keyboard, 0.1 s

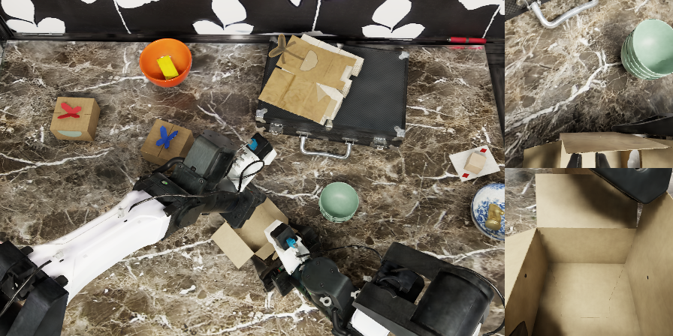R 15 918 252, -61 37 70, 75 0 66, 83. L -7 843 315, 59 77 26, 64 -24 -73, 10. Camera 939, -2 92 40, 100 2 0

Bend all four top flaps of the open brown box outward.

R> x2 L> d6 r1 w5 k2 e1 j1 x1
